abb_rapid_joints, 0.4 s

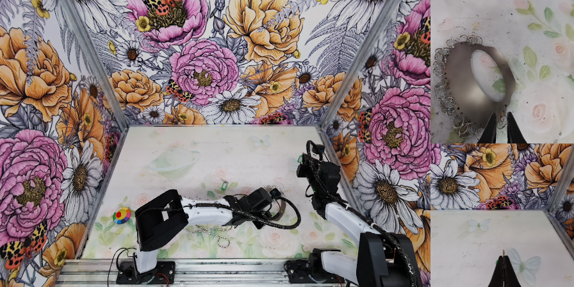R joints -2 70 26 30 -2 0, 381 -312 189, 97 0 -23, 0 -100 0, 2. L joints -67 108 66 -5 1 -8, 191 -145 73, 26 -62 -74, -87 -48 9, 12. Camera -138 58 886, 65 0 -76, 0 -100 0
T_ROB_R: MoveAbsJ [-2.1,70.1,26.5,29.6,-2.2,0.3], vmax, fine, tool0;
T_ROB_R: g_MoveTo 1.7;
T_ROB_L: MoveAbsJ [-66.7,108.1,65.8,-4.7,0.6,-7.8], vmax, fine, tool0;
T_ROB_L: g_MoveTo 12.4;

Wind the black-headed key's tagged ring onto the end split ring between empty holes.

T_ROB_R: g_MoveTo 0.0;
T_ROB_L: MoveAbsJ [-64.0,118.3,85.8,-33.3,9.7,-6.2], vmax, fine, tool0;
T_ROB_L: g_MoveTo 12.0;
